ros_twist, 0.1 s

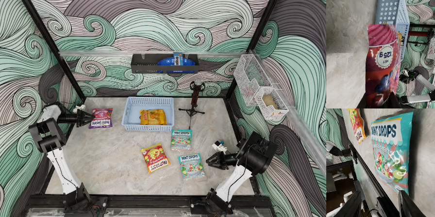R 195 -322 71, 1 89 -46, -2 -46 -89, 45. L 449 370 126, 32 -85 -42, 15 -39 91, 19. Camera -118 -74 912, 64 1 -77, 1 -100 0

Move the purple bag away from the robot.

right_twist: {linear: {x: 0.000, y: 0.000, z: 0.000}, angular: {x: 0.00, y: 0.00, z: 0.00}}
right_gripper: {position: 0.043}
left_twist: {linear: {x: 0.099, y: -0.030, z: -0.090}, angular: {x: -0.04, y: -0.02, z: 0.01}}
left_gripper: {position: 0.000}
